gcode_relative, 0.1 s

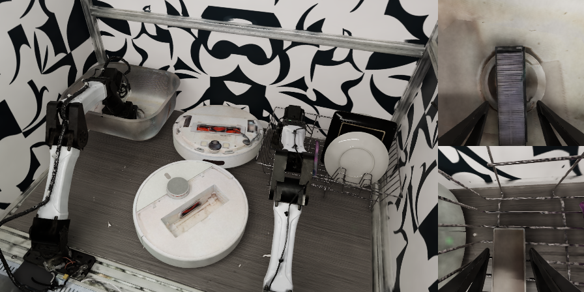R 623 -231 41, 54 8 -84, 2 -100 -8, 62. L 579 415 53, 40 5 -91, 14 -99 1, 74. Camera -285 -271 892, 68 23 -69, 31 -95 0

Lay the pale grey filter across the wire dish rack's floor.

T1 G91 G1 X0.1 Y0.0 Z-0.7 A0.0 B0.0 C0.0 S62.6
T2 G91 G1 X0.7 Y0.1 Z0.3 A0.0 B0.0 C0.0 S73.9
